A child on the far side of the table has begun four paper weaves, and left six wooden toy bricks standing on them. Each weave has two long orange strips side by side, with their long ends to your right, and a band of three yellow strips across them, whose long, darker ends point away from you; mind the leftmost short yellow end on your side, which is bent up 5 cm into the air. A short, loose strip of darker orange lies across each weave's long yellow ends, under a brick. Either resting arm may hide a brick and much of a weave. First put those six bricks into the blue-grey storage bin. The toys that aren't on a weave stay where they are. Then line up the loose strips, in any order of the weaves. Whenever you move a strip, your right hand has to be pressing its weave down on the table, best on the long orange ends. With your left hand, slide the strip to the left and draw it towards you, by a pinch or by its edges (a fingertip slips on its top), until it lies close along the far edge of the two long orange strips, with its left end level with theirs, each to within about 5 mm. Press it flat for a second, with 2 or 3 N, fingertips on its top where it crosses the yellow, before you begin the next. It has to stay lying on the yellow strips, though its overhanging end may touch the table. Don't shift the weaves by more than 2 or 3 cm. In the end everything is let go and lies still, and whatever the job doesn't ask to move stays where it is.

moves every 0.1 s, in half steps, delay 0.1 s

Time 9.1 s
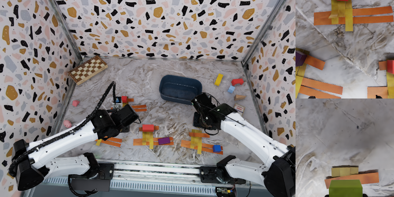C558 R561699339509594533597499478029 L461687335497585553600501503055

R491486562 L510524538494512499500
R485482573505496503490 L512522539495512497500
R485482581507498504490 L511520544496510495500
R486482599505500503490 L508522553496506495500
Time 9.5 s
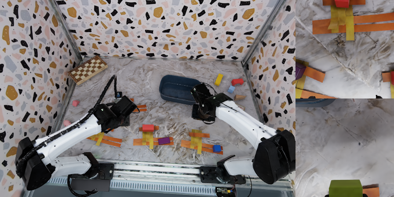C558 R561700348510595530597497478029 L460690342497586551600503502055

R487484581507498504490 L511516541496506495500
R487482581508498502490 L513512545498508492500
R486482582506498501490 L513506552500508493500
R486484599 L510508562500506493500
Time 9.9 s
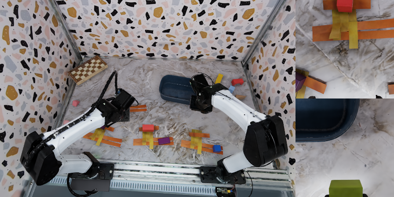C558 R560699361510595531597497477029 L459694349496588548600504503055

R488488579 L514506550500506493500
R490488576503500502490 L513506549501506491500
R491486578 L512506554501506491500
R488486591 L510508562501504491500
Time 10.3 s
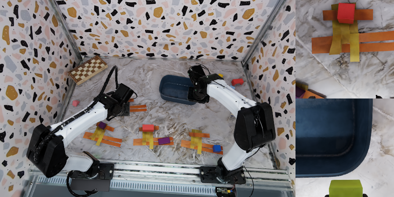C558 R559699374510594531597498477029 L458696356496588547600503503055

R492492569 L511506553500506493500
R493494556 L511506544501506494500
R493494547499500502490 L512502539502506492500
R493492547 L511504537502504492500
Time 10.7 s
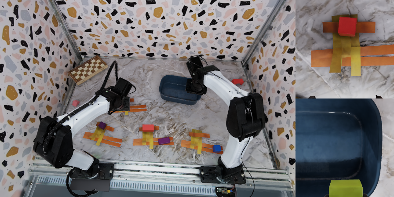C558 R558698384509594532597499476029 L458697363496589546600503503055

R495494541 L510504534501504494500
R495496532 L511502529501504494500
R495496527 L510502527501504494500
R495496525 L507500523501504494500
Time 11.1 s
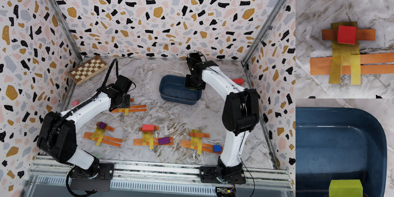C558 R557698390509594532597499476029 L458698367496589545600503503055

R496496523 L507502520500504493500
R496496523 L508502521500504493500
R496496523 L508502521501502494500
R496496519 L509502517501502494500
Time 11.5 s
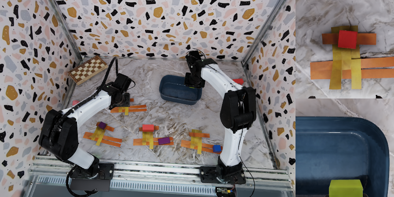C558 R557698393509594532597499476029 L458698369496589545600503503055

R497496512 L509500512502504492500
R498498508 L509500512502504492500
R496498507 L507500511501502494500
R496496507 L508500510501502494500
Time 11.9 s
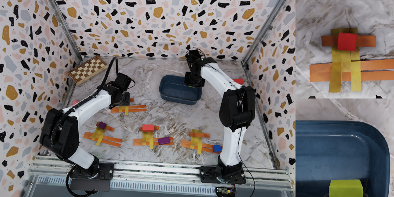C558 R557698393509594532597499476029 L458699369497589545600502502055

R496496507 L508500507
R496498507 L506500506
R498500503 L503498502
L502500501
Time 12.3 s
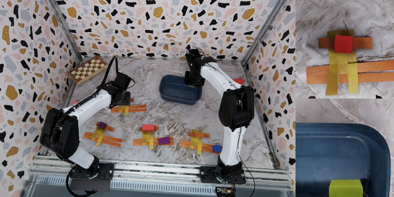C558 R557698394509594532597499476029 L459699370499589546600500501055

hold
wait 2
R502526513 L494522518504506500500
R506554522 L489546538507510500500
R505560524 L488552537506510501500
